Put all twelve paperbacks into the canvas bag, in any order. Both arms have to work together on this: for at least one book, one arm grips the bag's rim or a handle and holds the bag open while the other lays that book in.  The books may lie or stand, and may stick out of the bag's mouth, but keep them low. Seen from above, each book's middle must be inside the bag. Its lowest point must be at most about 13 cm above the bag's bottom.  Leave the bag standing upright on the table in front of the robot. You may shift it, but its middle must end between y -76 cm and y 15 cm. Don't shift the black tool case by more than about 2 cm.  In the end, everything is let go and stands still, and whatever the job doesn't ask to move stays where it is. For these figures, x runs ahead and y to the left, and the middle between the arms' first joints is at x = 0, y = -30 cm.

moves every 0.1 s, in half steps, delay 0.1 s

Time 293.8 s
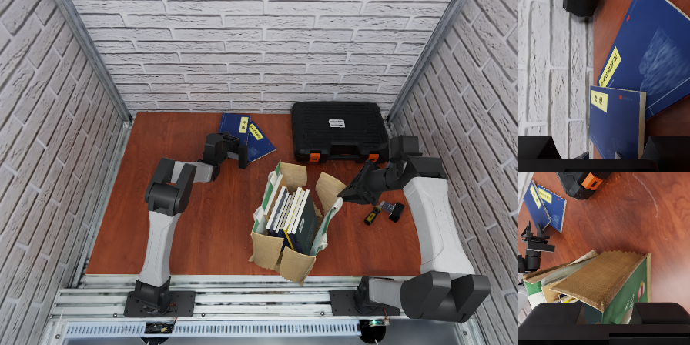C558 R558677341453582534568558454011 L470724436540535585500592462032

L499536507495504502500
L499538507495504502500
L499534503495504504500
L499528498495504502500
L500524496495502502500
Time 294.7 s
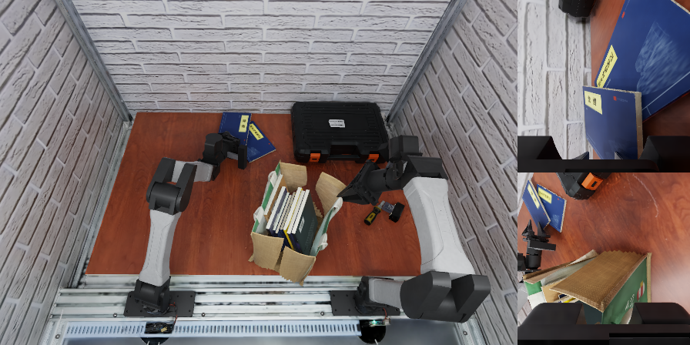C558 R558677341453582534568558454011 L470725438541535584497593463032

L499518492492500501500
L498514490490500502500
L500496489492500501500
L499478487494500501500
L502470475495502498500
L504460461497504497500
L507460442498506496500
L510458434502506495500
L512456453504506494500
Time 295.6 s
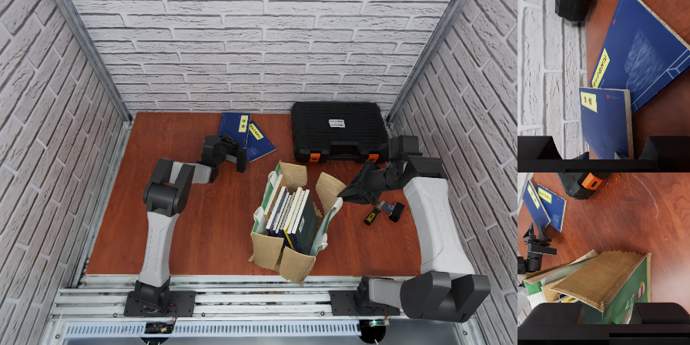C558 R558677341453582534568558454011 L469726430542538582496591459032

L512462464506504493500
L514468467506504495500
L512478473506504495500
L513486479505502496500
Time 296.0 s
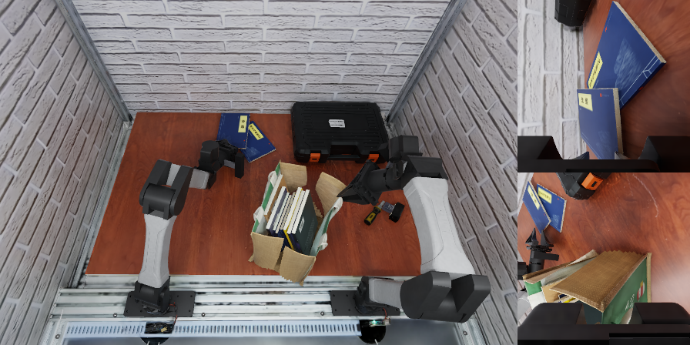C558 R558677341453582534568558454011 L469726427543537582496592461031

L513492485
L513492490
L513490494505502496500
L512488497505500496500
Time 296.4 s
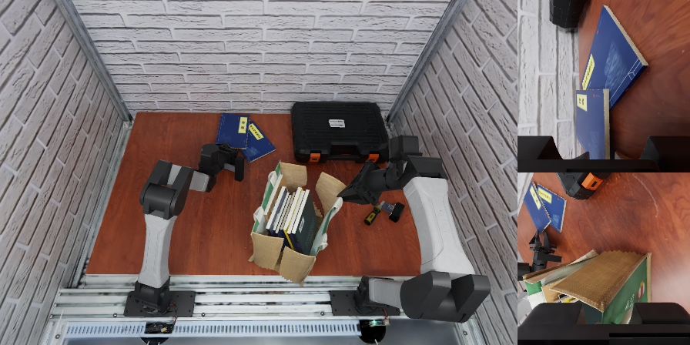C558 R558677341453582534568558454011 L469729426544539581496591459031

L512490497
L511494495
L511496495503500497500
L510496493
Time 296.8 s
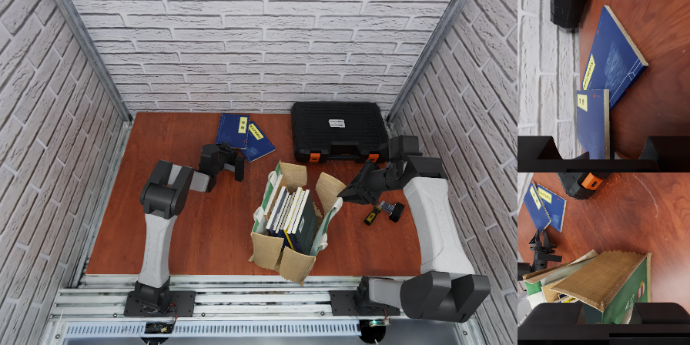C558 R558677341453582534568558454011 L469729426544538582496592460031

L510496493
L510496493
L510498493
L510496493
L510496493
L510498493
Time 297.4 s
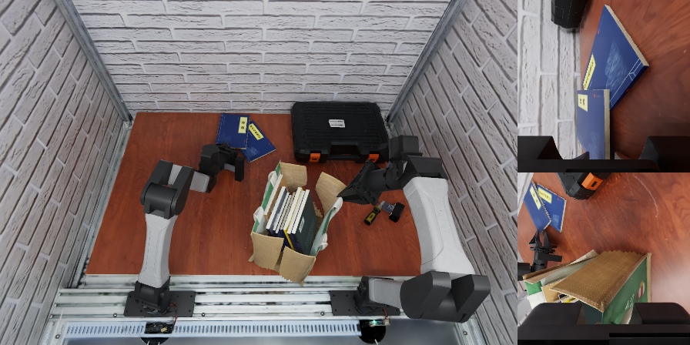C558 R558677341453582534568558454011 L469729426544537582497592460031

L508498494
L505498496
L504498498
hold
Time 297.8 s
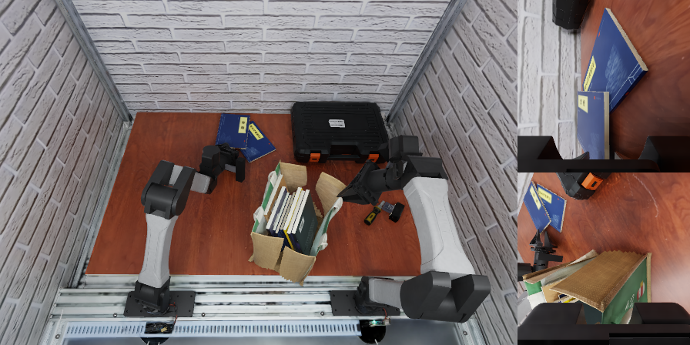C558 R558677341453582534568558454011 L470729426544537582497592461031

L504498498
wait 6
L502500504498502501500
L501502508
L500502515
L500502524
L499502531496502502500
L493502538
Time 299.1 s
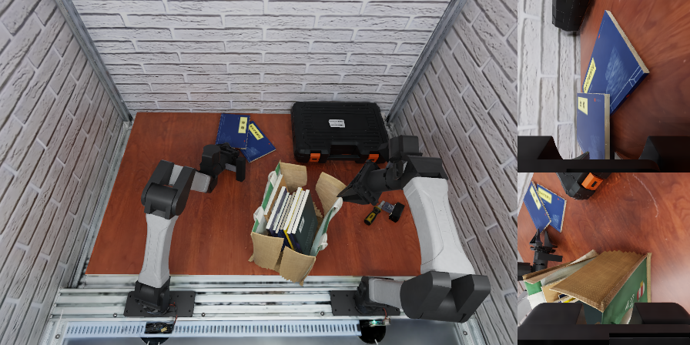C558 R558677341453582534568558454011 L471729427546538581497591459031

L486504541
L479504542
L479502536
L478502534
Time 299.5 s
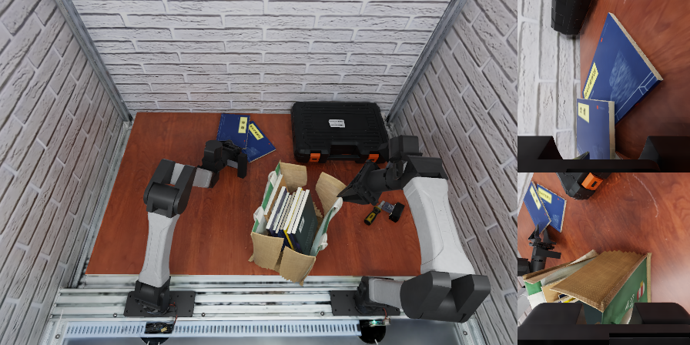C558 R558677341453582534568558454011 L473729430548539579496591458031

L473502534503494501500
L472500536503494503500
L471500533503494503500
L467498534505492502500
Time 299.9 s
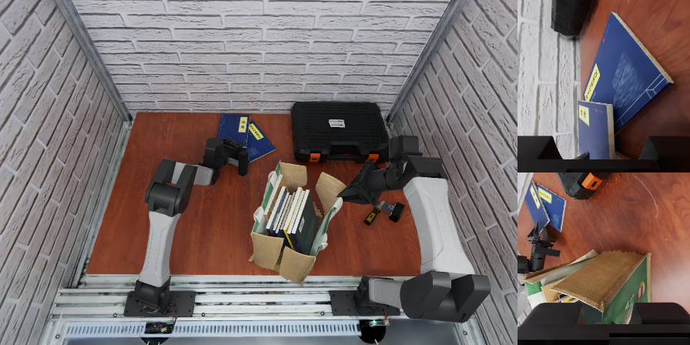C558 R558677341453582534568558454011 L474729432549539578496591458031

L465496535505492502500
L464496533505490502500
L465496529505490502500
L466496526505490502500
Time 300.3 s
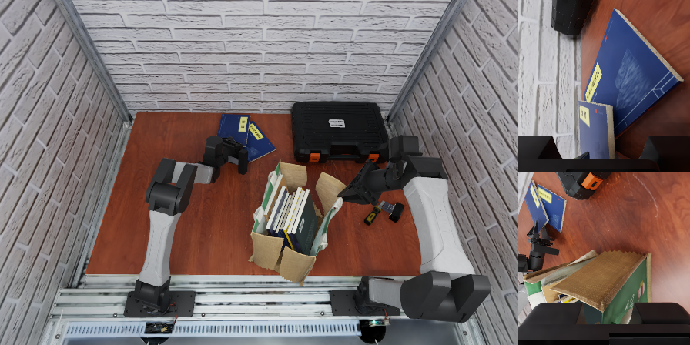C558 R558677341453582534568558454011 L474729433549539578496591458031

L466496526505490502500
L466496526505490502500
L466496526505490502500
L468496521505492502500
L473498514505494502500
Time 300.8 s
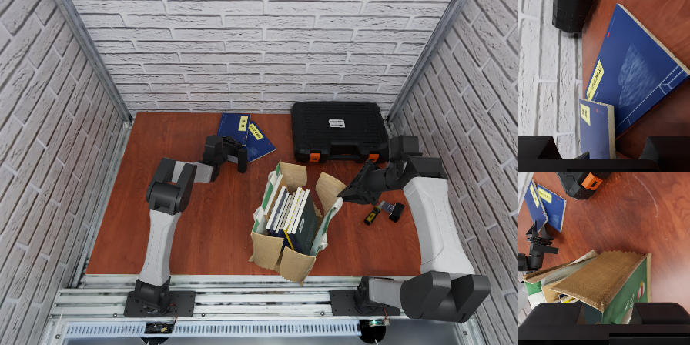C558 R558677341453582534568558454011 L473729435548538579497591459031

L480496509503494503500
L484496507503494503500
L484498507503494503500
L484496507503494503500
L485496507503494503500
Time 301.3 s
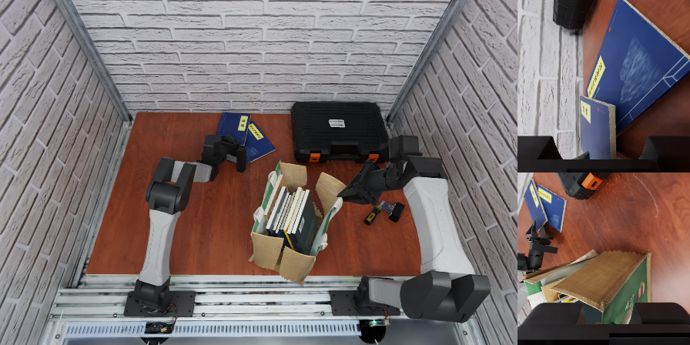C558 R558677341453582534568558454011 L472729436548537580497591459031

L489498505
L491498504
L493498503
R500504500496504500490 L495498502
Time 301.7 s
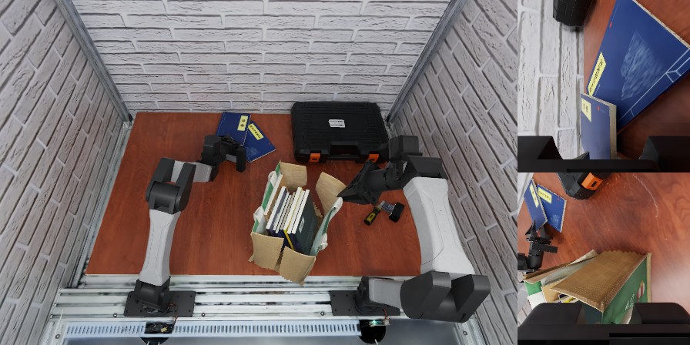C558 R558677341453582534568558454011 L471729436547537580497591459031

L495498502
L495498502501498502469
R501504502496504500490 L496498502501500502469
R501504502496504500490 L500484496500502500482
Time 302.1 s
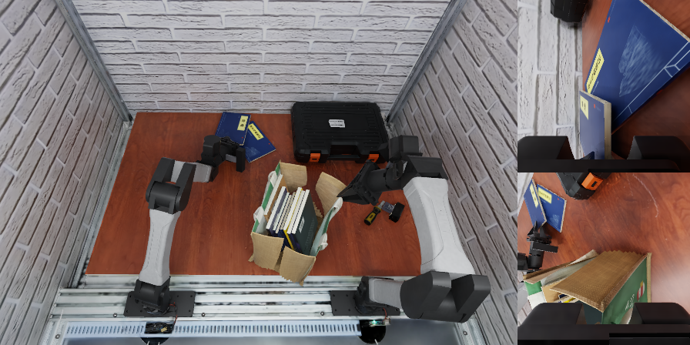C558 R558677341453582534568558454011 L470730436545538581497591459015

R501504502496504500490 L502474490496502502486
R500504500496504500490 L503448481494502501486
R500504500496504500490 L502420475494502501486
R501504502496504500490 L505384472497502499490
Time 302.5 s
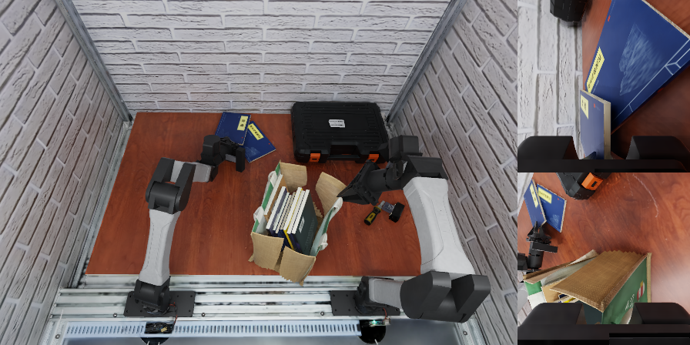C558 R558677341453582534568558454011 L469723436544537582496592460010

R501504502496504500490 L510366469501502497489
R501504502496504500490 L517406469498504495492
R501504502496504500490 L520446471496506495495
R501504502496504500490 L525462478499508494495
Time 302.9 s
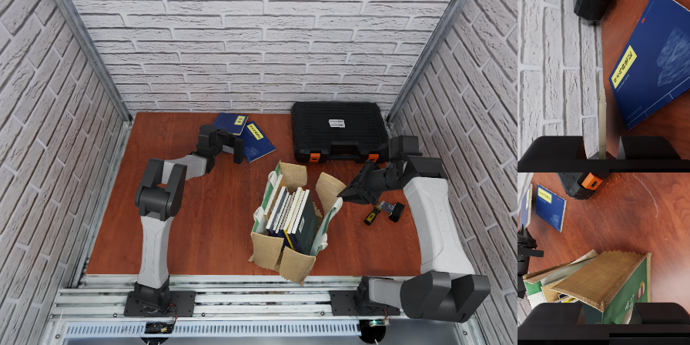C558 R558677341453582534568558454011 L467714435541539582496591459006

R501504502496504500490 L527458481502510495495
R503504501496504500490 L529448487506510493495
R501504502496504500490 L529448487506510493495
R500504500496504500490 L527450488506508493495
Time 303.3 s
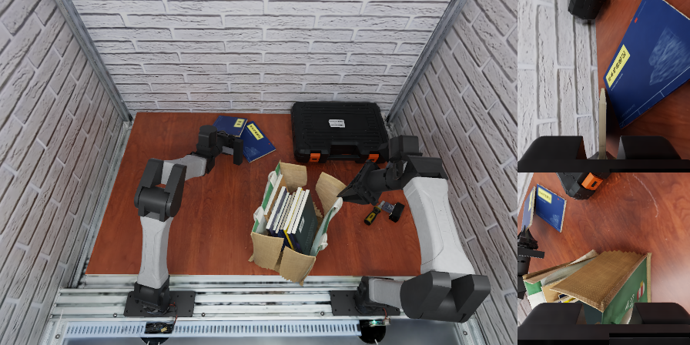C558 R558677341453582534568558454011 L467715434541541581495590456006

L525454493508508494495
R501504502496504500490 L522458499510506493495
R501504502496504500490 L519470503509506496495
R501504502496504500490 L512482503507504497495
